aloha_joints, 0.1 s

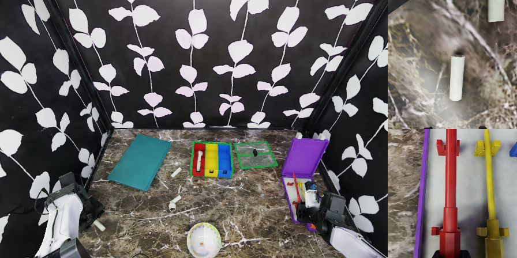R joints -18 67 19 -2 -10 -13, 271 -366 42, 65 -5 -76, -6 -100 1, 14. L joints 33 75 50 -57 -4 -26, 189 441 94, 7 14 -99, 86 -51 -1, 35. Camera -60 57 836, 70 2 -72, 2 -100 -1
[0.572, 1.307, 0.874, -0.988, -0.074, -0.448, 0.38, -0.318, 1.171, 0.323, -0.033, -0.171, -0.224, 0.15]

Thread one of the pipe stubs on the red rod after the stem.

[0.572, 1.307, 0.874, -0.988, -0.074, -0.448, 0.39, -0.309, 1.205, 0.340, -0.115, -0.153, -0.226, 0.00]
